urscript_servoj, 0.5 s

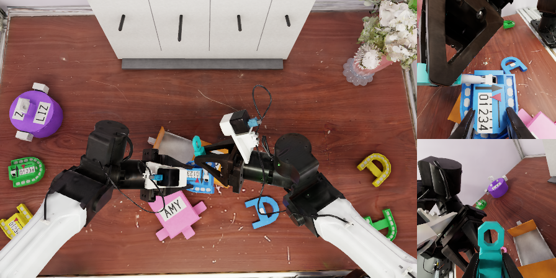R joints 33 85 42 27 -42 25, 291 4 195, 27 94 -22, 73 -34 -59, 22. L joints -24 86 47 -10 55 54, 257 40 147, 1 -90 -43, -98 7 -17, 34. Camera 159 2 859, 24 -1 -97, -2 -100 1
servoj([0.5815, 1.4882, 0.7310, 0.4627, -0.7300, 0.4345]) # right
rq_move(198) # right
servoj([-0.4163, 1.5006, 0.8277, -0.1743, 0.9564, 0.9475]) # left
rq_move(166) # left

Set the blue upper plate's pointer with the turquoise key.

servoj([0.5806, 1.4862, 0.7127, 0.5681, -0.7216, 0.4364]) # right
rq_move(255) # right
servoj([-0.4164, 1.5006, 0.8289, -0.1978, 0.9607, 0.9490]) # left
rq_move(255) # left
